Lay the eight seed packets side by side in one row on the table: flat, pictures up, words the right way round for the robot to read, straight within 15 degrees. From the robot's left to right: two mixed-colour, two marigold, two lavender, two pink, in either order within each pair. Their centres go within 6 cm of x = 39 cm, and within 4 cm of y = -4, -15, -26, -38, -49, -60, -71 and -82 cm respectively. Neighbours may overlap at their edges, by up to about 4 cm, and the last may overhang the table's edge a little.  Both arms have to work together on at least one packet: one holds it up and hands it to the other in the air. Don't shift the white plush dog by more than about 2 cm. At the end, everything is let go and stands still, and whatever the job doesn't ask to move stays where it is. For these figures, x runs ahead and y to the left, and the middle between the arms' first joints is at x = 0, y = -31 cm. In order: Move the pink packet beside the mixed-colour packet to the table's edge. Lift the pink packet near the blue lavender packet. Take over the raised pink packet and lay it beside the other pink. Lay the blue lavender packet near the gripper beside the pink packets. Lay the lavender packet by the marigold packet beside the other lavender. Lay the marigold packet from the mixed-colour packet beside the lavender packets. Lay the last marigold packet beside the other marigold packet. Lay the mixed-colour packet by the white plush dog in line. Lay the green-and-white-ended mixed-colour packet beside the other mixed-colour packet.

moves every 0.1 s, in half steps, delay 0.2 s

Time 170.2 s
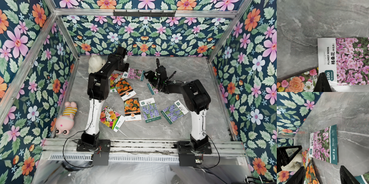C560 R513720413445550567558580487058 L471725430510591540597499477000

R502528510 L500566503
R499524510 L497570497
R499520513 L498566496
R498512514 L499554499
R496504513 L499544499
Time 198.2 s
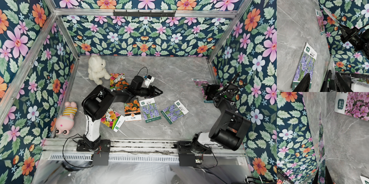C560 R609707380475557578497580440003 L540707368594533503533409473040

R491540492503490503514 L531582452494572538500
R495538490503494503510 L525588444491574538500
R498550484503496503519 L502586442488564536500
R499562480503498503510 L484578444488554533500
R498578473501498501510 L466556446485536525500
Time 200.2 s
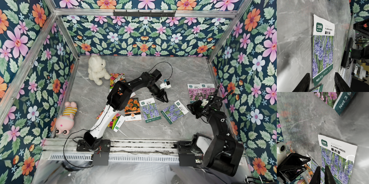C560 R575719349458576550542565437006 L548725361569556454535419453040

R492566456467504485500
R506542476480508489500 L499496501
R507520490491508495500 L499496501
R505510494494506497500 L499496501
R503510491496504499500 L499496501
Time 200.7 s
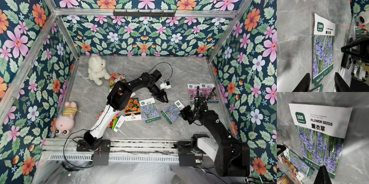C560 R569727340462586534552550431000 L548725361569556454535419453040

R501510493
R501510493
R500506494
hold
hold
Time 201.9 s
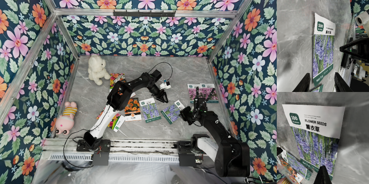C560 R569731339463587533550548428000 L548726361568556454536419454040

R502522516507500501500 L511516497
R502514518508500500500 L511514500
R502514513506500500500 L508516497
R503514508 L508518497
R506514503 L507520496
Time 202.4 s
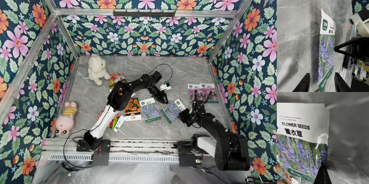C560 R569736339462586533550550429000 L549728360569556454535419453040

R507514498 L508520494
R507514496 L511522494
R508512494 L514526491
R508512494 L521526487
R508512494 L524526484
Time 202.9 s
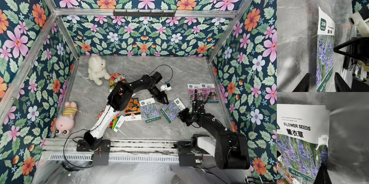C560 R568736340461585535550552430000 L550728359569556454534419453040

R508512494 L533524476
R508512494 L542522470
R508512494 L547520467
R507512493 L553514464
R508512491 L542510473499496501482
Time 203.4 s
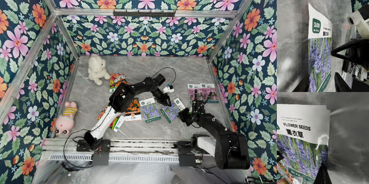C560 R568736341461585535550552431000 L555730355569556454535419453041

R508510491496500496500 L528508482500498500482
R508508491496500496500 L519500488499498499473
R507504490494500495500 L517490488500500497483
R509484487494502495500 L514480491500502497485
R511466486494502495500 L513472493501502499493
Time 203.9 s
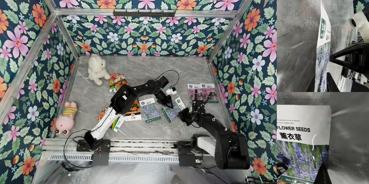C560 R568735341461585536550553431000 L559730353569557455537419454007

R515442478493502496500 L511458494503500500494
R512414484 L506456500504498504500
R514404483 L503430503504498504500
R513410471492498500500 L506404505507498501500
R506446467489498500500 L507412507507498498497
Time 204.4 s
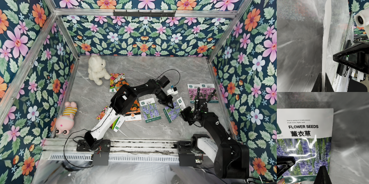C560 R571724340464585537550552431000 L559726351568555452536418456004

R500472470490496502500 L504436504507498498497
R495490476492496503500 L504466501
R495490487496496504500 L503486500
R497486497 L506488503
R497484500 L507486504507498498497
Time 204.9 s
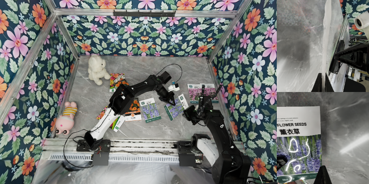C560 R572719336465588533551547428000 L560716351568556453536418456003

R497484503 L506486505507498498497
R496488504 L506484505506500497497
R497494503 L506484505504500496497
L504486504
L501494501
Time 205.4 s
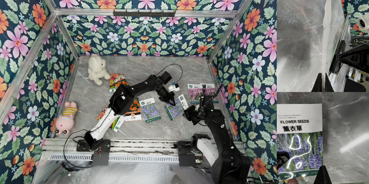C560 R572718336463587532551548429000 L560716352568557454537419454003

hold
hold
hold
R504488501504488490514
R506476500508476480511
R513464498513460468520
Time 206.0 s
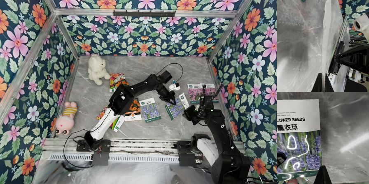C560 R572717336462587532552549429002 L561715352569557454536419454004

R521462492514450461510
R529466481514444456517 L508492515500480500497
R533468473514440453512 L517480532500458500497
R516482466514438450518 L530480558500438500497
R499492460514436450512 L551478586501426499497
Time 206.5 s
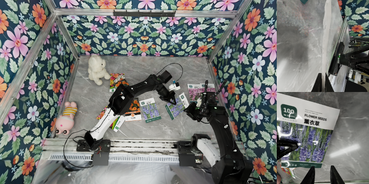C560 R574708337469589535574545450030 L561714352570557457538419455004

R478506462514436450517 L563488606503420497497
R472512471515440451512 L562504613500416500497
R471518481518446451506 L556514613499414501497
R476526488520452453500 L555522614499412501497
R477528495524456451500 L555542614499418501497
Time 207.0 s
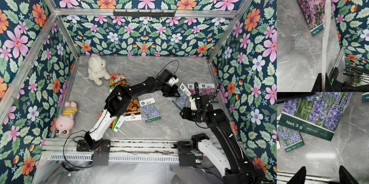C560 R567704330478591536597524500056 L570708367582557494554419476004

R476524505530458454500 L549568612497424503497
R472522509533458457500 L530592585495442506497
R471522514534460458500 L510602559495460506497
R469520515534458458500 L498598534496474507497
R467518515537456458500 L499586524499484504497
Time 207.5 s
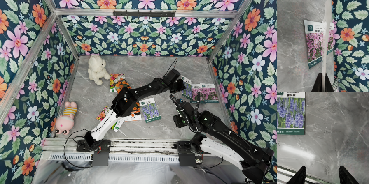C560 R559708327486590541592496539056 L579713383579557525559419497004

R464518515540454461500 L495584514499490504514
R462518514543452460500 L490592507497492506509
R461516515544452462500 L480608506496494507518
R458514515544452462500 L475614506497494506510
R455514516546452463500 L459606508497496506511
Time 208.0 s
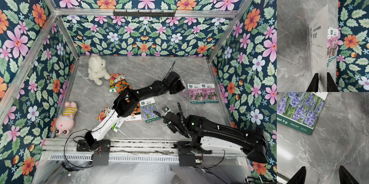C560 R550712326491584553568466565056 L578718384578556528558419500017

R454514514546450463500 L448596509499496504505
R454512514547450465500 L424562514
R452512513548450466500 L407522520
R454514511551450466500 L410460514510500510495
R452516510551450466500 L417436507513504524495
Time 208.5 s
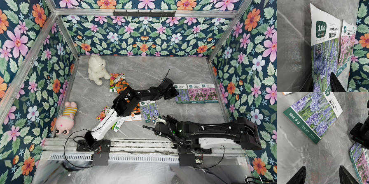C560 R540717326489574567532439573056 L568733382576560527561421504027

R459512511547458473500 L400440483517510538491
R465506511542466479500 L366468462516514553493
R472504509536472485500 L331516446512514566491
R475504506535474486500 L316544448509512575494
R483506506531478488500 L307560451509512578493
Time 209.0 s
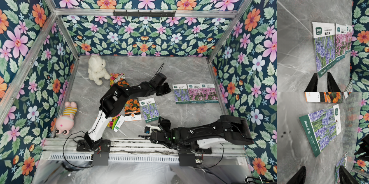C560 R533721326480561577499421562056 L550717378567568528573432493014

R489506506528482491500 L306556449509514578495
R492504506524484492500 L342566458509512569491
R493506504524486492500 L376576471509512561494
R497502503518490495500 L420568486506508544500
R500500503516496498500 L445556492504504531500
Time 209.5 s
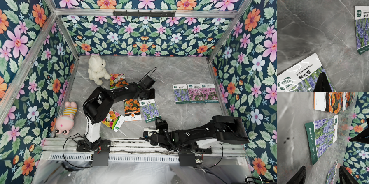C560 R530724326474553581485415551056 L521722369541587529591463483000

R503496503511500500500 L463538498502502521500
R506498503510502501500 L472532498500500514500
R509500503508502500500 L474530498499500513500
R507500501508502500500 L476530497499500513500
R510502501507502498500 L479524499499498510500
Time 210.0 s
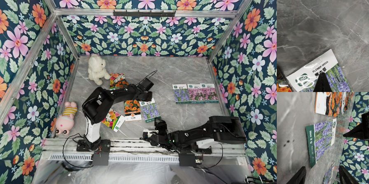C560 R529724327472550582483414547056 L517726368534589530594471480000

R507502501 L484520499497498509500
R504500501 L489516500497498506500
L493514499
L494512500
L497510497
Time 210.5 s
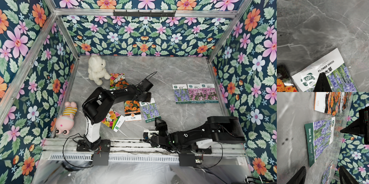C560 R530724327473548584483412544056 L515728368530590531595475480000

L499506499
hold
hold
hold
hold
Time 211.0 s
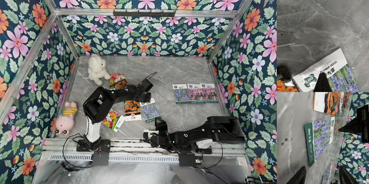C560 R530724327473548584484412545056 L514729368529591530595476481000

R497506497 L503516500
R491510497499504499500 L507534501
R493514499 L507540501
R490512502 L509536503
R490506505500502506500 L513520507504500496500
R489504506502502507500 L511520505504500496500
R492504509500502506500 L509520503
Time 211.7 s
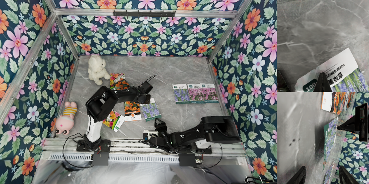C560 R530727326475549584481413546056 L514735368528591529595477481000

R495506511 L506522500
R495508514 L504522496
R495510517 L503522494
R494510521 L501522493
R489506526 L500522492
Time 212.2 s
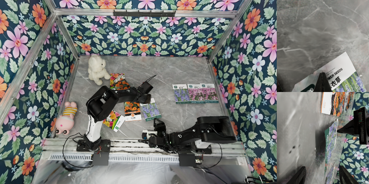C560 R528728327475548584484412545056 L515735369530590531595475481000

R483502536 L500522492
R477498545 L497520492
R473496549499494501500 L497520492
R470496549499492501500 L498520490
R471494533499490501475 L498518490
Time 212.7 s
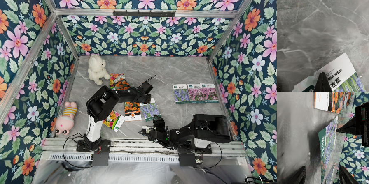C560 R528729335478548585485412545055 L515735369530590532595475480000

R475492518499490501475 L498516490
R476482508497490503464 L497514492
R479474508497494503476 L497510492
R482458510499496504481 L496492493
R481446512500496506492 L494472492494502503500
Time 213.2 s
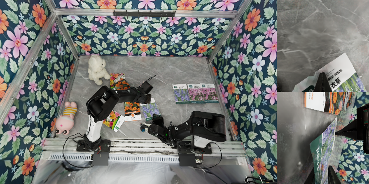C560 R526729339476549584482413545008 L515735370530590533595475480000

R485444508497494500496 L493444496493502502500
R487440502497494497500 L493416502493502502500
R489420503 L493392510
R493406504 L498372520
R496430504 L499390516504502496500
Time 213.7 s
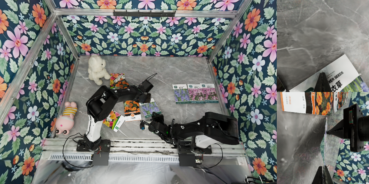C560 R525718340474548584485412545003 L514732370527592528596478482000

R500462503 L500418506505502494500
R503492503497498494498 L500444497504502496500
R501498501497498494498 L503450500505504494500
R497492503 L506448503507504493500
R494490503 L509446505508502491500
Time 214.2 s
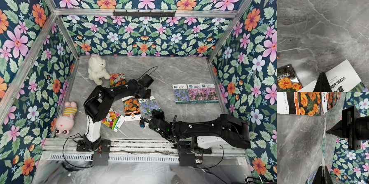C560 R525711340475548584484412545003 L513724371526593527596479483000

R492488503 L510450507508502491500
R493492502 L509462508507502493500
R496494502 L507478507
L503494503
hold
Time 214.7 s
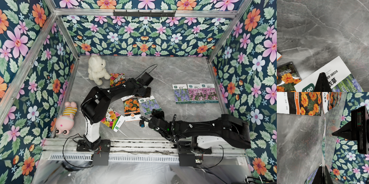C560 R524710340474549584483413546003 L514718372529591530595476480000

hold
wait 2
R518488522501508501498 L480480503500488489514
R537476546501516501498 L462458505501478479510
R566476579500522500498 L417464507503464465517
R579486597499524499498 L386484508504454455509
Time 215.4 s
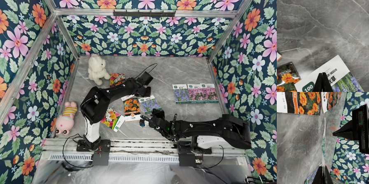C560 R526708344477548585486412546003 L512715372531590531595473483011

R588500605498522496498 L370514510503450450516
R581508604498516496498 L377526517504450446511
R577518602500510497498 L389522522508452442516
R572530601497506497498 L392516522512454440510
R546554574 L393514526514454439516
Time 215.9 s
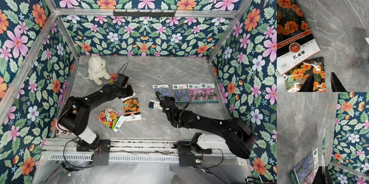C560 R547705366497548588498412547003 L482717373540580544585450514034

R520566546500492500498 L393514526516456439511
R492562517501488501498 L434514520515468451506
R485552505503490503498 L472510515514480461500
R487532502506494505514 L505506513515492473500
R492526500506496505510 L506514508509496478500
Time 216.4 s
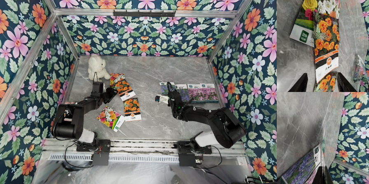C560 R554717376500551586496414551003 L459722376544565562559427534049

R495538490503498503519 L497520503504494484500
R497548486501498501510 L494520500502494486500
R499564477500498500510 L498518496500496489500
R499570475 L501518493500498492500
R497552462 L505516491498498493500
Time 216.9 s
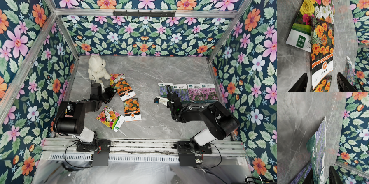C560 R554724375499550586497414550025 L459723378547558566552421532049

R496530452507500504500 L504518490497498494500
R498502438510502507500 L504520490496500496500
R501492429507504507500 L504520490494500497500
R485466458495504514495 L504518490494500497500
R467440494482504522495 L504510493
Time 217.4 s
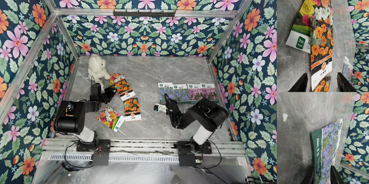C560 R553732365496550586494414550027 L459724378548557567551420532049

R426450529467502529491 L503504497
R392488539449494528494
R378538536433490525491
R375560531427488525494
R371558530429488529493
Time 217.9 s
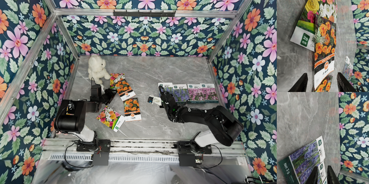C560 R534714375482554582513418556014 L459725377548557566550420533049

R365550530432488532500
R361544531432488535491
R360540533433488536494
R359544530432488538500
R359548530430488536500
